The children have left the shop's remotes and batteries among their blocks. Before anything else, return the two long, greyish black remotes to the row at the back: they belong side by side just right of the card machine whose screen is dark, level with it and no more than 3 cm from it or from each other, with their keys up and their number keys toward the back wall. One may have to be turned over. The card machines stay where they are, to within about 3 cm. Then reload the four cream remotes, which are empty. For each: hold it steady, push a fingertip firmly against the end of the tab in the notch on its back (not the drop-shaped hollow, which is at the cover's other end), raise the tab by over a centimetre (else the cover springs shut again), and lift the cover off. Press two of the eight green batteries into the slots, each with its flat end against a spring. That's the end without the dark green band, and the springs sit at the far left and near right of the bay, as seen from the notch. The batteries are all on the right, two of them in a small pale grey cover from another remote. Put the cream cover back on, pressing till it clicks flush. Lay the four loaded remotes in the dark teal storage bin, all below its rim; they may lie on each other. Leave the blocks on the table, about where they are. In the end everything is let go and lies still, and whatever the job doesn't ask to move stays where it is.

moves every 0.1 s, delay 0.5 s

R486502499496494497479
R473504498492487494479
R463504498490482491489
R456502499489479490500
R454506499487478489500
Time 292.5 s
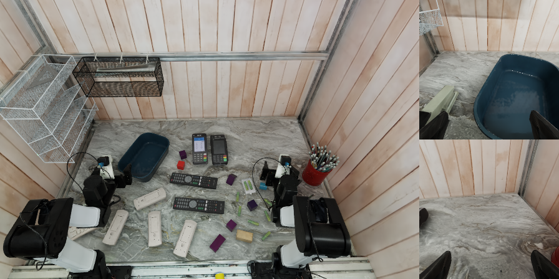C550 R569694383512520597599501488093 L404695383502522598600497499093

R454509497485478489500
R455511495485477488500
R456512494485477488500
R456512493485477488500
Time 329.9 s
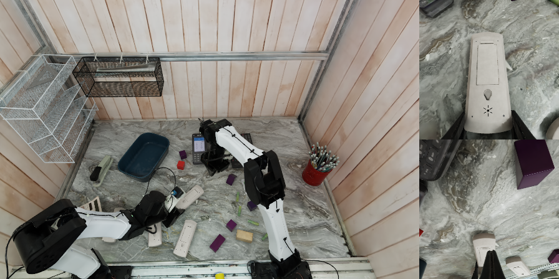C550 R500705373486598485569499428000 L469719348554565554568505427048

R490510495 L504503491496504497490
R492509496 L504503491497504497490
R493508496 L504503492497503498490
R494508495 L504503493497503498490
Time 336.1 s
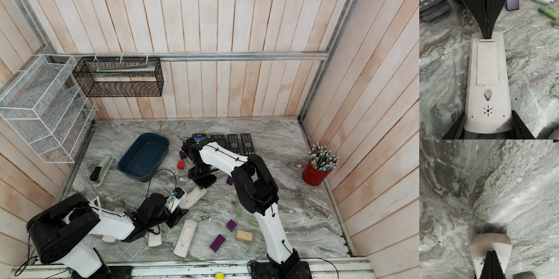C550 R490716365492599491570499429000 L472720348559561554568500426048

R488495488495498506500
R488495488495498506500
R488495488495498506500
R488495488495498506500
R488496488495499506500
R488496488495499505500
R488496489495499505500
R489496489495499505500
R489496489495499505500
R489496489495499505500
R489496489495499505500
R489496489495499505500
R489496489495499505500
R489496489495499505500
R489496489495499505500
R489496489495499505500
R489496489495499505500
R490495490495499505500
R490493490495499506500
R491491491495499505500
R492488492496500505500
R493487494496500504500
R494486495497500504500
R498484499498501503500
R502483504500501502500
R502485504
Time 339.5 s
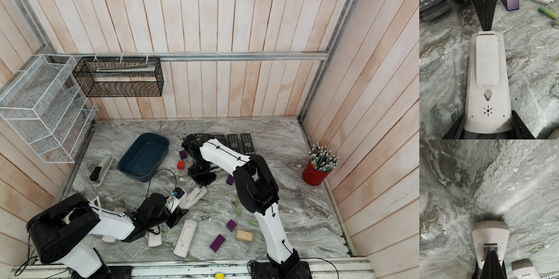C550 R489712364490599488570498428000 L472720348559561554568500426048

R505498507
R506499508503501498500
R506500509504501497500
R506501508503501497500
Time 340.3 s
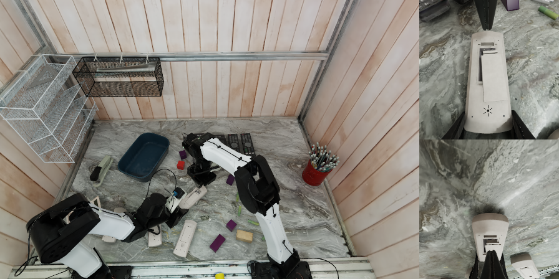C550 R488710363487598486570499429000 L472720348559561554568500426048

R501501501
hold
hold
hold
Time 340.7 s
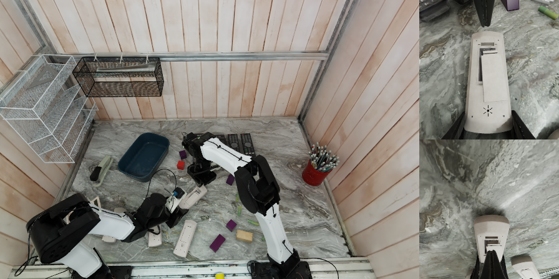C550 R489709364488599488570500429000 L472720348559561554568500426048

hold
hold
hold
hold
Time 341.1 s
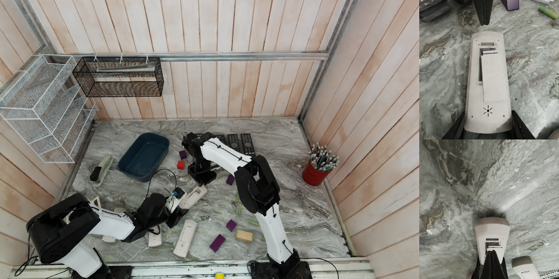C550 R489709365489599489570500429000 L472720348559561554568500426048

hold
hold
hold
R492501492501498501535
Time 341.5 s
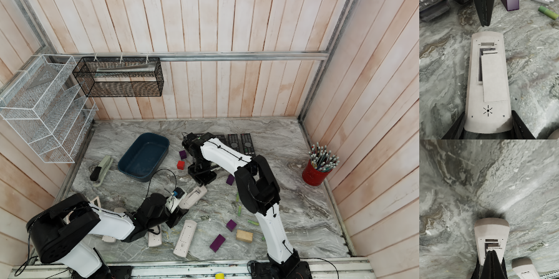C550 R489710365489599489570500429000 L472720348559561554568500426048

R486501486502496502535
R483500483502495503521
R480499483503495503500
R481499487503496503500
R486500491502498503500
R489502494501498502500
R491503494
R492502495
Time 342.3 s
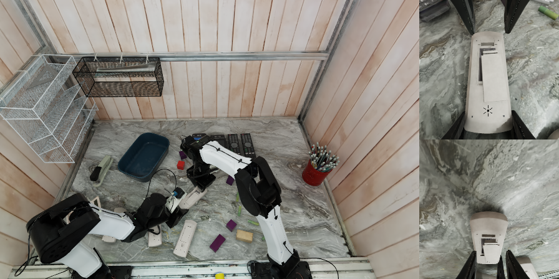C550 R487710361488599490572502431034 L472720348559561554568500426048

R493505494
R495507495499499500500
R496509495498499499500
R495508496
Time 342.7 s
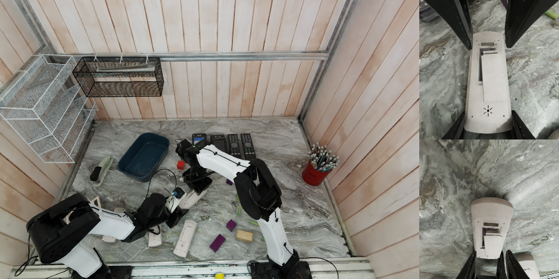C550 R484710358486599492574504433034 L472720348559561554568500426048

R495507496
R495507496
R496507496
R496507497
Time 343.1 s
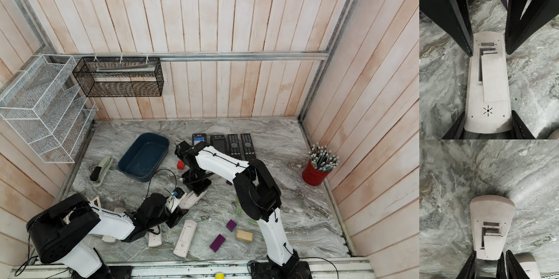C550 R484711358486599491574504433034 L472720348559561554568500426048

R496507497
R496507497
R497507498
R498506499
R499504500
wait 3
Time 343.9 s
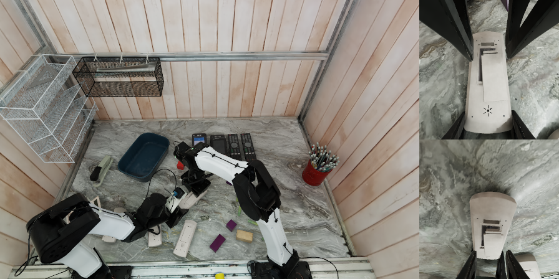C550 R483711357487599491575504434034 L472720348559561554568500426048

hold
hold
R500502500499500499500
R501506499
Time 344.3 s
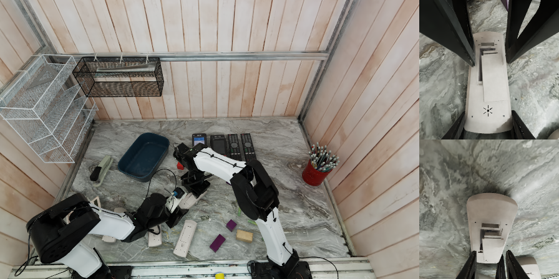C550 R483713356487599490575503434034 L472720348559561554568500426048

R502509498498500498500
R503510496497500497500
R503511495497500497500
R503511495497500497500
R502506496
R502505496
R502505496
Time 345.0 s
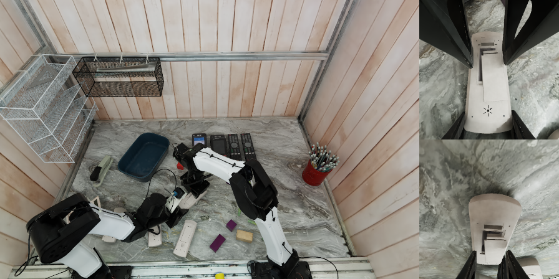C550 R482714357488599489575502434034 L472720348559561554568500426048

R502505496
R502505496
R502505496
R502505496
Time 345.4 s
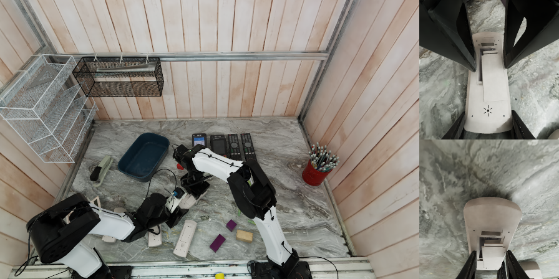C550 R482716356489599488575500433034 L472720348559561554568500426048

R502505497
R502505497
R502504497
R503504497
R502504497
R502504497
R502504497
R502504497
R502503497
R502503497
R502504497
R502503497
R502504497499500499495
R502503497499500499495
R503504497499500499492
R503503498499500499492
R503503499499500499492
R504503499499500499492
R504503499499500499493
R504503499499500499495
R504503499499500499506
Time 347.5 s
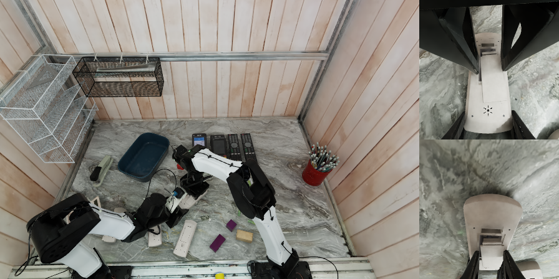C550 R482716356489599488575500434026 L472720348559561554568499427048

R505487499
R506472498
R510468497
R510465499501501501500
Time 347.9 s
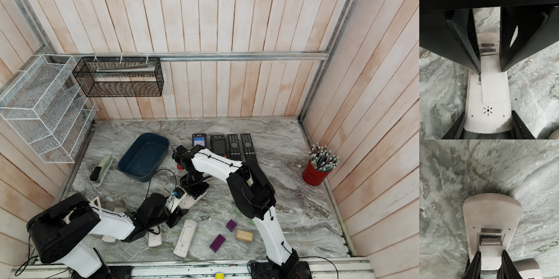C550 R482716356489599487575500434024 L472720348559561554568499427048

R521468496503503504500
R531468494504505507500
R528468496505505508500
R518469506507505510500
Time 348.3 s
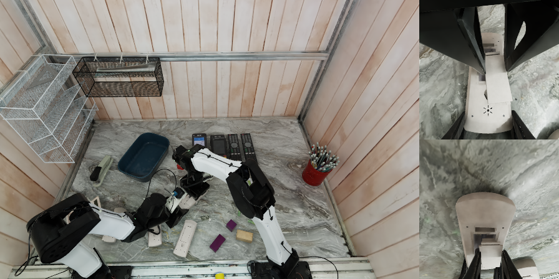C550 R483715354492598484575496434024 L472720348559561554568500426048

R509476509508504510500
R506488507507503509500
R503493507506503509500
R498497512507502509500
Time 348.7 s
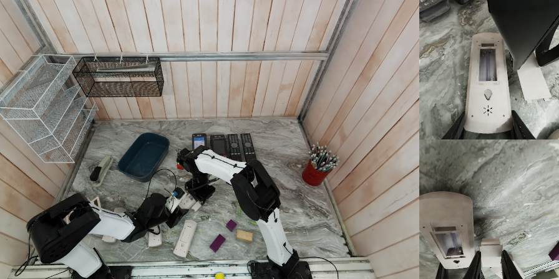C550 R491714348496598479573489433024 L472720348559560554568500426048

R495498514508501509500
R494498516509501509500
R494498515508501508500
R494496515508501508500
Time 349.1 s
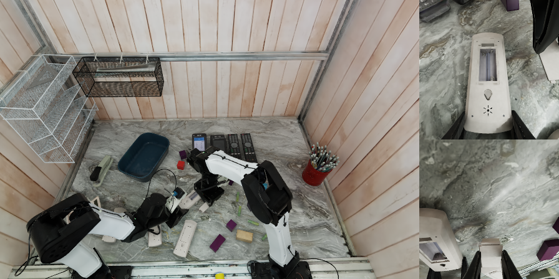C550 R497714346494597479570489430024 L472720348559560554568500426048

R494494515508501507500
R495495515507501506500
R495495514506501506500
R495496514506501506500
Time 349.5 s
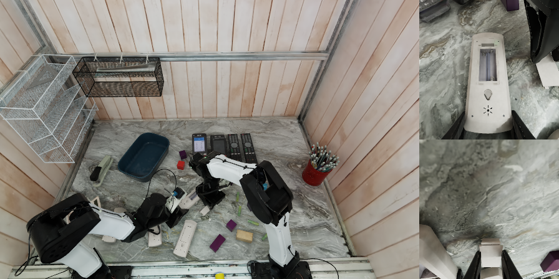C550 R498719345492597479570491429024 L472720348559560554568500426048

R497497512505501505500
R497497512505501505500
R497497512505500505500
R497497512505500505500
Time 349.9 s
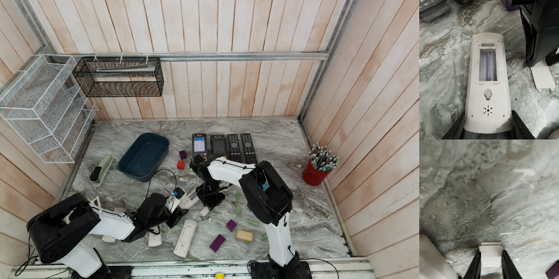C550 R497721346490598481570493429024 L472720348559560554568500426048

R497497512505500505500
R496497511505500504500
R497497511505500504500
R497497512505500504500
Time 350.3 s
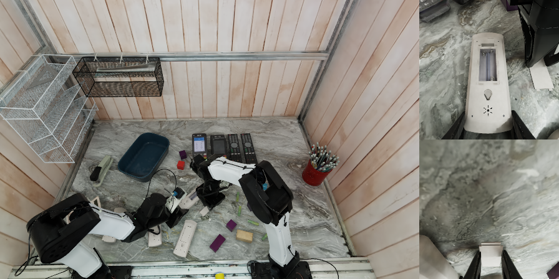C550 R497721346489598481570494429024 L472720348559560554568500426048

R497497513506501504500
R497497511505500504500
R497497511505500504500
R497497511505500504500
R497497511505500504500
R497497511506500503500
R497497511506500503500
R497497511506500503514
R497497511506500503506
R497497511506500503500
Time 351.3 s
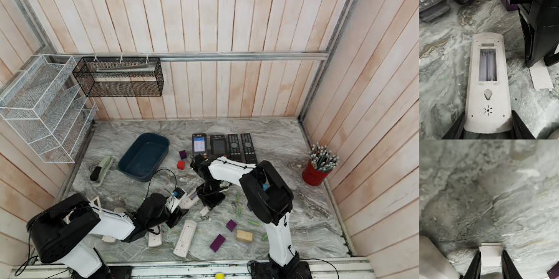C550 R497721346488597480570494428024 L472720348559560554568500426048

R498497512506500503500
R499497511505500502500
R499497511505500502500
R498497510505500502500
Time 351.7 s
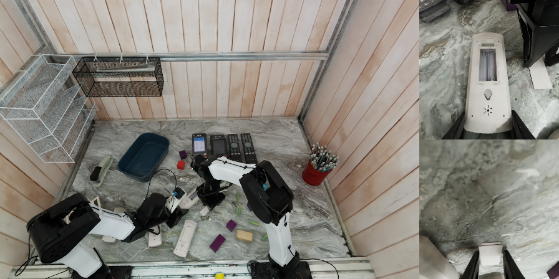C550 R497721346488597480570494428031 L472720348559560554568500426048

R499482510505500502500 L500500500499500501490
R499467510505499502500 L500500500498500503490
R499456512506499502500 L500501500497500503490
R499457511506499503500 L500501500497500503490
R501465509506499502500 L500501500498500502490
R510471507506496501500
R515473509507494501500
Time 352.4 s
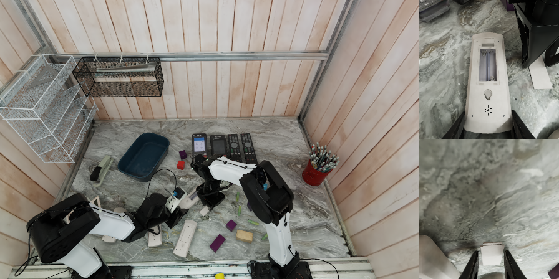C550 R497721346487597480570495428030 L472720348559561554568500426048

R525473513509487501500
R533474515511482501500
R541477513512477500500
R545479512512474499500
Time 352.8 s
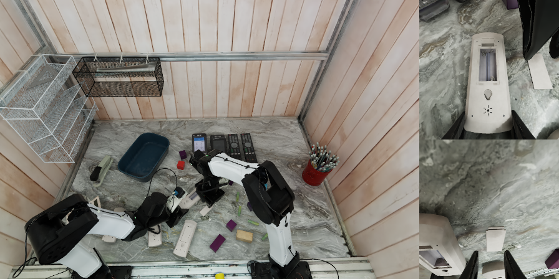C550 R496716347488597480570495429030 L472720348558562553568500426048

R546480513512472499500
R546480515513472499500
R533481512511478499500
R529482512511478499500
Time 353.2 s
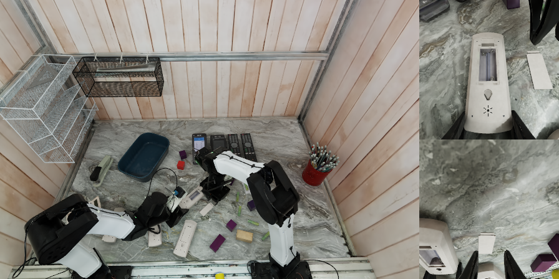C550 R503715349490598482577496437030 L472720348558562553568500426048

R526483514512478499500
R522483512511481500500
R518484513511486501500
R513485514510490501500
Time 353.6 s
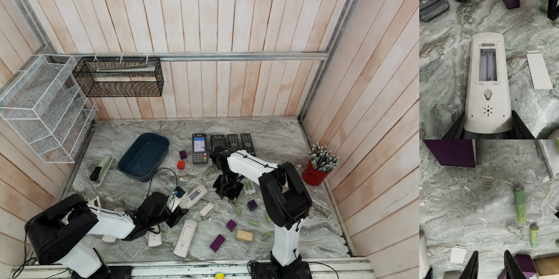C550 R517714351495599485589497455030 L472720348558562553568500426048

R509491512509493501500
R506493512509495501500
R504495511509496501500
R502494512509497502500
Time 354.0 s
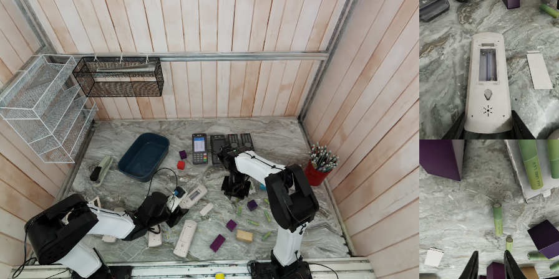C550 R525714352499599487596497472030 L472720348558562553568500426048

R502494512509497502500
R501494513508498502500
R502495513508498501500
R502494513508499501500
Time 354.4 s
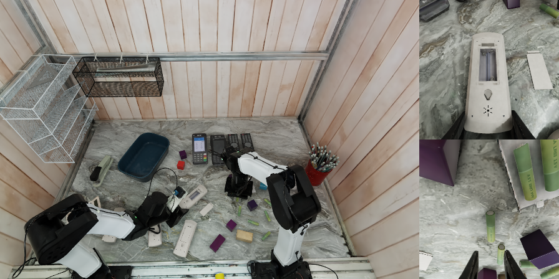C550 R527716352501599489598497478030 L473720349558563553568500426048

R502493511507499501500
R502491511506499501500
R502489511506499501500
R502489510506500501500
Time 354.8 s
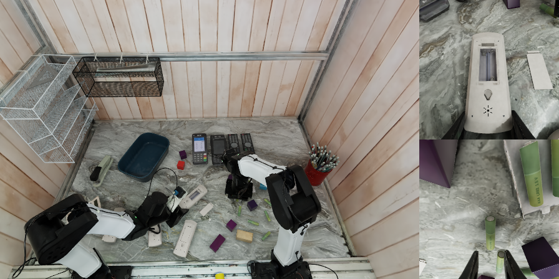C550 R528719352500600490598498481030 L473720349558563553568500426048

R502489510506500501500
R501489509505500501500
R500489507505500501500
R499490506504500501500
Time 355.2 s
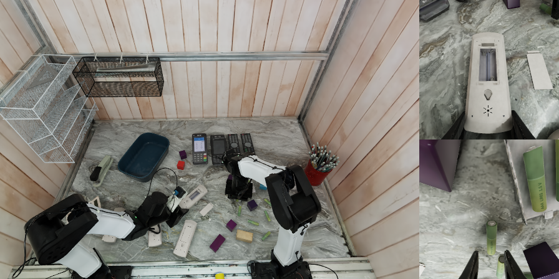C550 R528720353500600492598498481030 L472720349558563553568500426048

R499493505
R499497503
R499499502
hold
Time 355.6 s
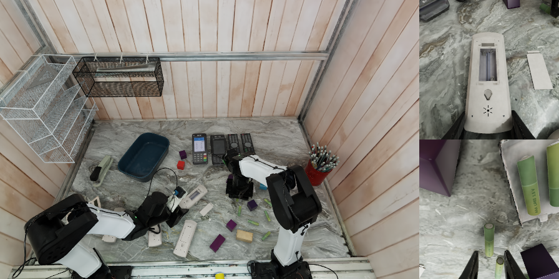C550 R528719354500600493598499481030 L472720349558563553568500426048

hold
hold
hold
hold
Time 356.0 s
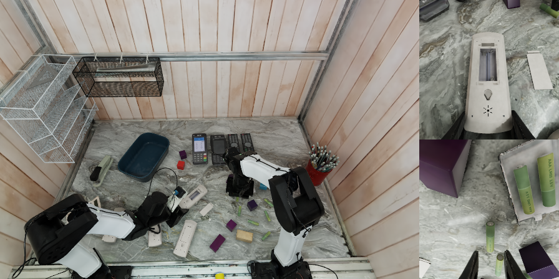C550 R528717355499600496598500481030 L473720349557563553568500426048

R500504499499500500494 L500501500499500501504
R500507499499500500494 L500500500
R500509499499500500494 L501500500
R500512499
R501515498
R502517496
R503517494497500499500
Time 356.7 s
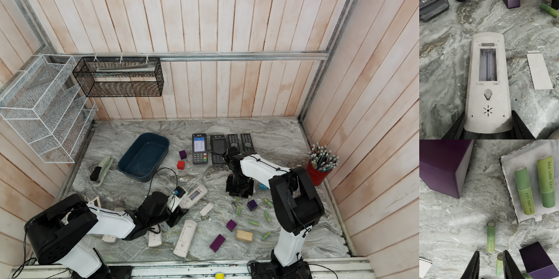C550 R528717355499600497598500481026 L473720349557563552568500426048

R503515493496500499500
R502512493496499499500
R502511493496499499500
R502511493496499499500
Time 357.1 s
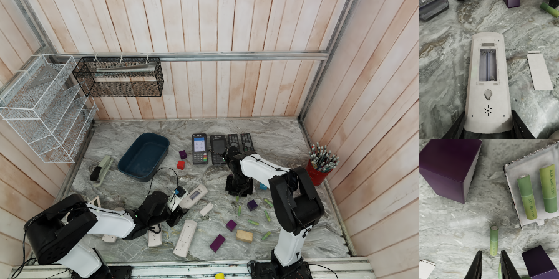C550 R527718357498600499598502481022 L473720349557563552568500426048

R502511493496500499500
R502509494497500499500
R501506495
R500502498
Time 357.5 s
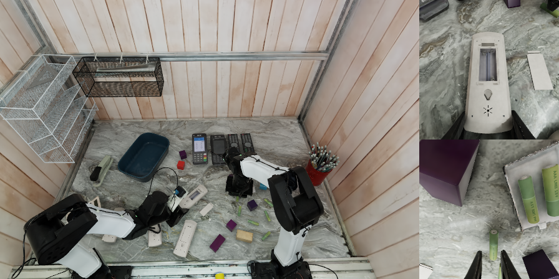C550 R528719357498600499598502481022 L473720349557564552568500426048

hold
hold
hold
R499500500500500500494
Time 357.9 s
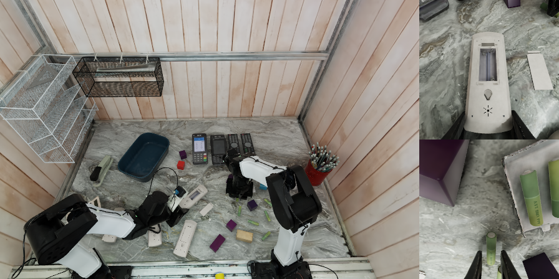C550 R528721355499600496598500482022 L473720349557564552568500426048

R499500500500500500494
R499500500500500500489
R500500500500500500491
R500500500500500500494
hold
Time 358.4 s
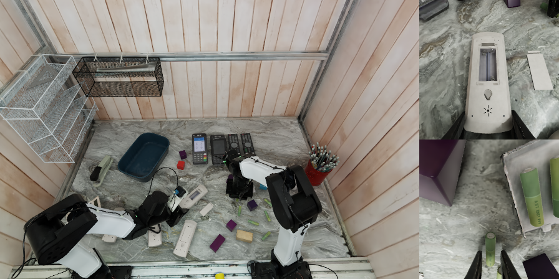C550 R528721355499600496598500482021 L473720349557564552568500426048

hold
hold
R498480500499503501500
R496461500499505502500
